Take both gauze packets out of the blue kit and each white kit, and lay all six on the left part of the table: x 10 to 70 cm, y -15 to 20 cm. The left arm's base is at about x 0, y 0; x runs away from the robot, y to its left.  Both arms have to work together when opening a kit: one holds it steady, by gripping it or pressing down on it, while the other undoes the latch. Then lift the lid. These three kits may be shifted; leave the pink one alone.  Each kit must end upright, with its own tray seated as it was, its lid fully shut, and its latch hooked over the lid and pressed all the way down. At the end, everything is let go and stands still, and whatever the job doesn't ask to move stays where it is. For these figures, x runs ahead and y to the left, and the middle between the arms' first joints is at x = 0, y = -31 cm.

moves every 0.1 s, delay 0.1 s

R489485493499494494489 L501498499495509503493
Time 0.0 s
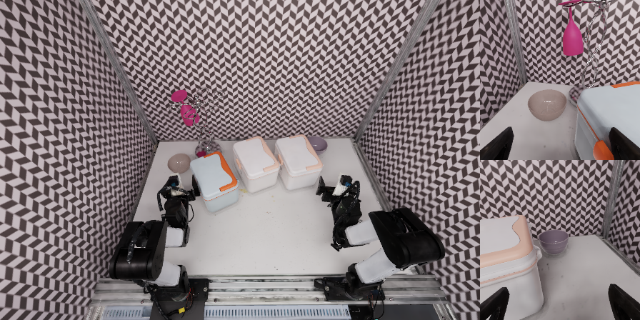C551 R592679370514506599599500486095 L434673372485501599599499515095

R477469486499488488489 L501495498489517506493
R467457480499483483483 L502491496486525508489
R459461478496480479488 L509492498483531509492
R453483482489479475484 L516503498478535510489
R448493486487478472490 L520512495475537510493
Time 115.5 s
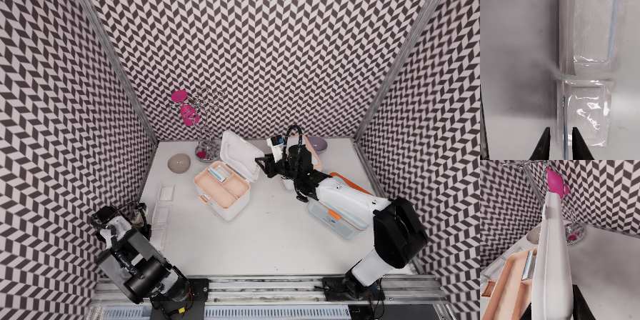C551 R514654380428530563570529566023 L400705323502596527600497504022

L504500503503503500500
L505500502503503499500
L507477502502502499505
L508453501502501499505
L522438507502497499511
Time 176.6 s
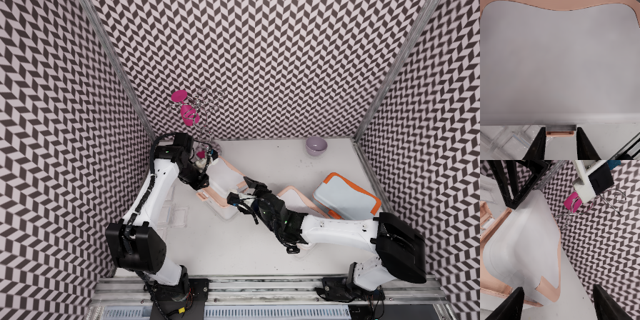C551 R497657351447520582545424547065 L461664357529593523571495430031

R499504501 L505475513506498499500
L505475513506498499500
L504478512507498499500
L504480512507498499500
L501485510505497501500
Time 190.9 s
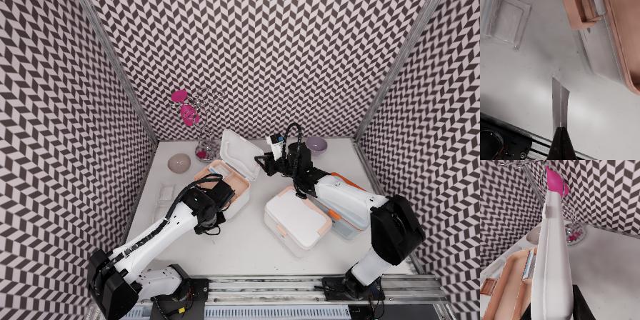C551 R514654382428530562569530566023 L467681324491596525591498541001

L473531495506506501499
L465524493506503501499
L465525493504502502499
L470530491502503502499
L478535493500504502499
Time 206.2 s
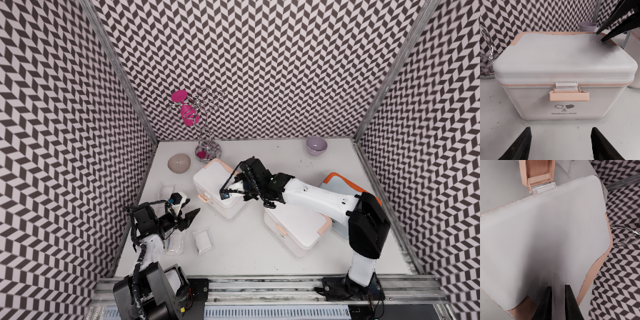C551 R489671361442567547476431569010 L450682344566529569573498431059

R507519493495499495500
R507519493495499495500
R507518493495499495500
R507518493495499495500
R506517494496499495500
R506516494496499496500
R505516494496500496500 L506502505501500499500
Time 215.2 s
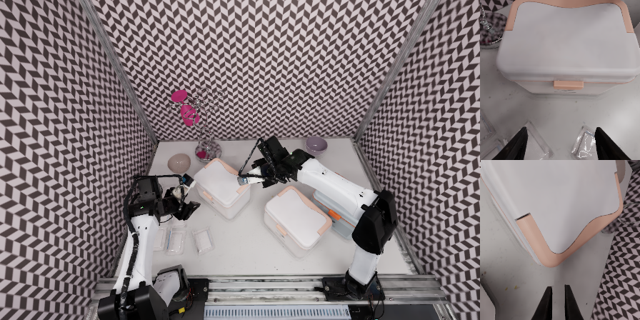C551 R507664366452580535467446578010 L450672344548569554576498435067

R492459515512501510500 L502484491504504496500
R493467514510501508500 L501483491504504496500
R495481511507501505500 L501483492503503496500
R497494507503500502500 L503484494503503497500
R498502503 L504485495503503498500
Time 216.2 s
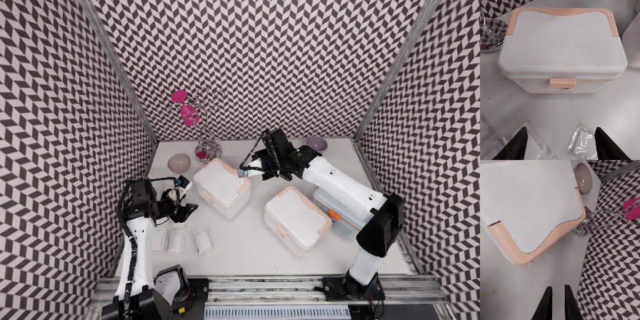C551 R506652369444571544473435571010 L449669341552566555575497434067

R499504501 L502495498
R499504500 L501499498
R499505500
R500505500
R500504500
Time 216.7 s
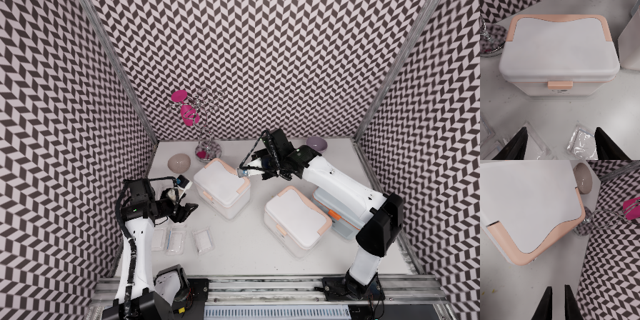C551 R505652370445571544473435571010 L450667340553564555574497433067

R500503499
hold
hold
hold
hold
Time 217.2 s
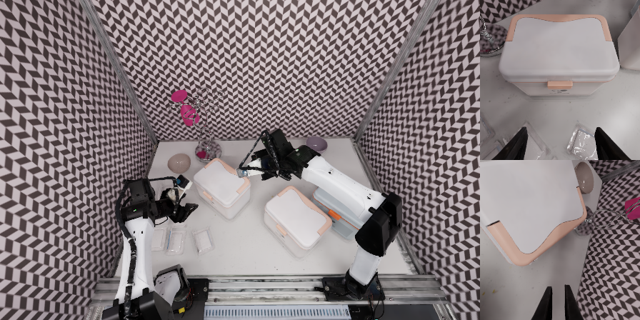C551 R505653370445571543472435571010 L450667340553564555574497432067

hold
hold
hold
hold
hold
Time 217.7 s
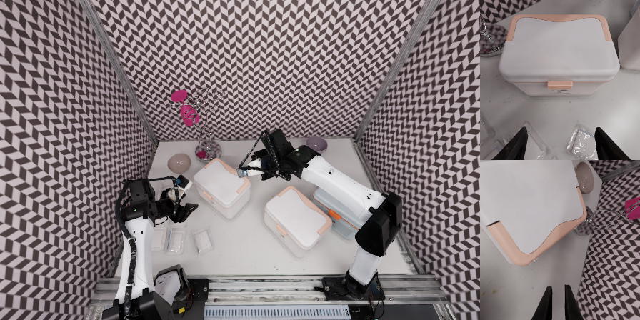C551 R505653370445571543472435571010 L450667340553564555574497433067

hold
hold
hold
hold
hold
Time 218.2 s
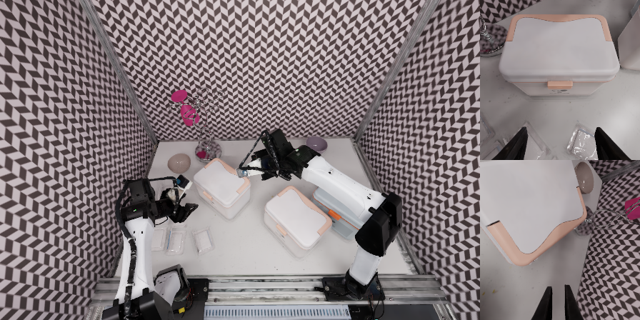C551 R505653370445571543472435571010 L450667340553564555574497433067

done
